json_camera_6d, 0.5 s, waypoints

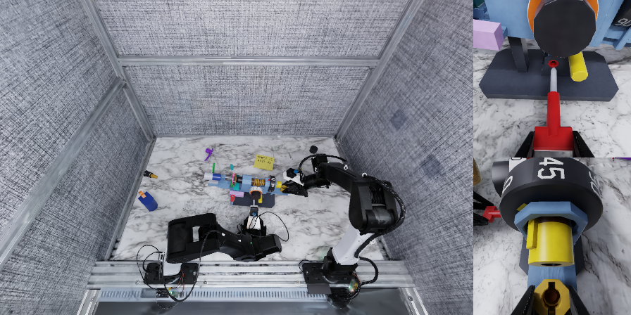R 219 140 891, -81 32 50, 8 -78 62, 28. L 73 261 860, 8 -44 89, 100 2 -8, 33. Camera 878, 0 -63 -78
{"right": {"position": [0.219, 0.140, 0.891], "rotation": [-0.584, -0.543, -0.603, 0.078, -0.777, 0.625], "gripper": 0.028}, "left": {"position": [0.073, 0.261, 0.860], "rotation": [-0.011, -0.896, -0.444, 0.997, 0.025, -0.075], "gripper": 0.033}}

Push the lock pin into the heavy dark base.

{"right": {"position": [0.225, 0.152, 0.909], "rotation": [-0.354, -0.606, -0.712, 0.074, -0.778, 0.624], "gripper": 0.014}, "left": {"position": [0.073, 0.258, 0.863], "rotation": [0.003, -0.898, -0.439, 0.998, 0.034, -0.061], "gripper": 0.019}}
